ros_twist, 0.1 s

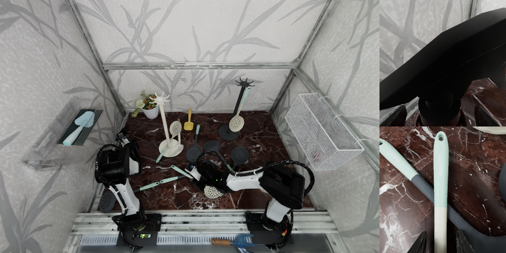R 208 47 21, 36 60 -72, 86 -51 0, 33. L 401 462 93, 76 62 -19, 63 -78 -1, 73. Camera -122 60 869, 64 0 -77, 0 -100 -1

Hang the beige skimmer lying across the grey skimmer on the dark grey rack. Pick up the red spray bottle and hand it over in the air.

right_twist: {linear: {x: 0.000, y: 0.000, z: 0.000}, angular: {x: 0.00, y: 0.00, z: 0.00}}
right_gripper: {position: 0.034}
left_twist: {linear: {x: 0.000, y: 0.000, z: 0.000}, angular: {x: 0.00, y: 0.00, z: 0.00}}
left_gripper: {position: 0.074}
